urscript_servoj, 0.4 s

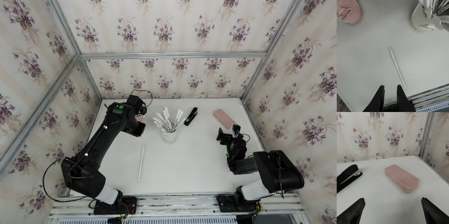R joints 3 89 12 66 11 4, 364 -314 118, 98 -13 -17, -14 -99 -4, 84. L joints -19 89 89 -77 0 4, 296 202 214, 22 -8 -97, -39 -92 -2, 18. Camera -126 51 877, 65 -1 -76, -2 -100 0
servoj([0.0508, 1.5573, 0.2109, 1.1551, 0.1934, 0.0686]) # right
rq_move(0) # right
servoj([-0.3323, 1.5484, 1.5584, -1.3454, 0.0028, 0.0655]) # left
rq_move(201) # left

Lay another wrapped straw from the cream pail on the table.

servoj([-0.5500, 1.6637, 1.8967, -1.4107, -0.0167, 0.2257]) # left
rq_move(202) # left
